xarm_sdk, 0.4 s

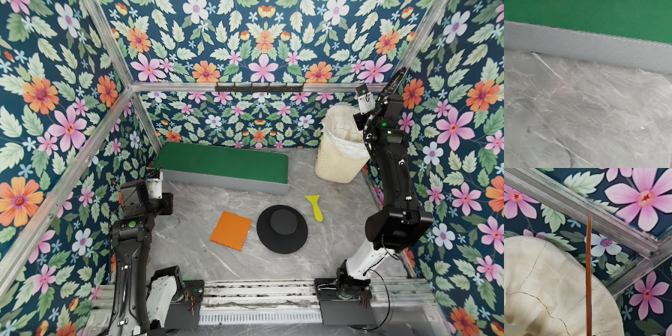R 515 -398 439, 94 -22 -25, -4 -82 57, 2. L 255 334 253, 77 1 -64, 1 -100 0, 39. Camera -146 42 898, 64 -2 -77, -2 -100 1
right.set_servo_cartesian([514.7, -397.7, 439.0, 113.9, -51.7, 57.6])
right.set_gripper_position(18)
left.set_servo_cartesian([255.3, 334.4, 252.9, 179.8, -50.3, 0.6])
left.set_gripper_position(358)

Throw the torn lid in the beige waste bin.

right.set_servo_cartesian([536.1, -414.8, 408.6, 134.2, -56.6, 37.6])
right.set_gripper_position(0)
left.set_servo_cartesian([255.5, 334.4, 253.0, 179.8, -50.3, 0.6])
left.set_gripper_position(369)
